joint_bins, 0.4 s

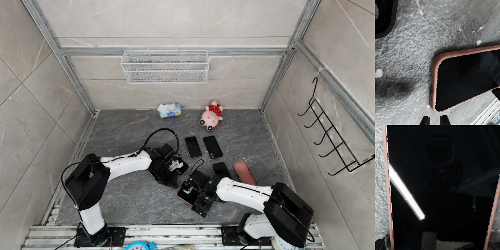R joints 52 78 36 -41 -1 -9, 135 -132 19, 6 12 -99, 87 -49 0, 89. L joints -44 106 67 -43 30 -18, 201 0 44, -25 -44 -86, -40 -76 51, 11. Camera -117 -57 888, 64 -1 -77, -1 -100 0

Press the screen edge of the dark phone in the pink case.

128 128 128 128 128 128 207 128 128 128 128 128 128 31
